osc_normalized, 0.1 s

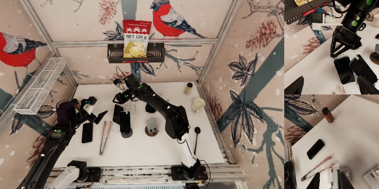R 388 123 225, 13 78 -62, 77 -48 -43, 35. L 295 193 291, 76 -54 -37, -64 -73 -26, 92. Camera -120 -48 902, 63 0 -78, -2 -100 -2

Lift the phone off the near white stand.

[-0.004, -0.016, -0.042, -0.016, 0.037, 0.026, 0.24, 0.000, 0.000, 0.000, 0.000, 0.000, 0.000, -0.99]
